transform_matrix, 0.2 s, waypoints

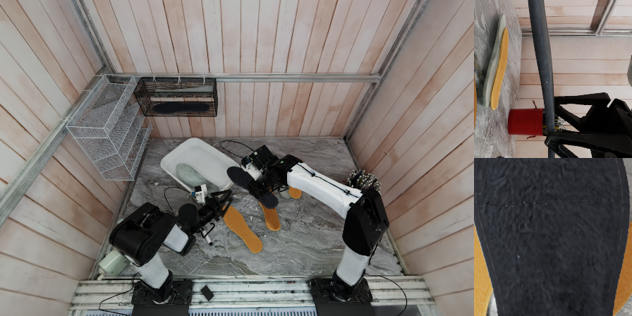R 331 -32 155, 29 25 -92, 66 -75 0, 61. L 297 78 151, 66 -75 -2, 2 0 100, 55. Camera -122 49 892, 64 0 -77, -1 -100 0
right matrix: 0.693 0.660 0.289 0.331 0.609 -0.751 0.253 -0.032 0.385 0.001 -0.923 0.155; gripper: 0.061
left matrix: 0.753 0.018 0.657 0.297 0.658 -0.004 -0.753 0.078 -0.011 1.000 -0.015 0.151; gripper: 0.055

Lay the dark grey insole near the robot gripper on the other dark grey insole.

right gripper: 0.020
left matrix: 0.747 0.016 0.664 0.321 0.664 -0.003 -0.747 0.055 -0.010 1.000 -0.013 0.149
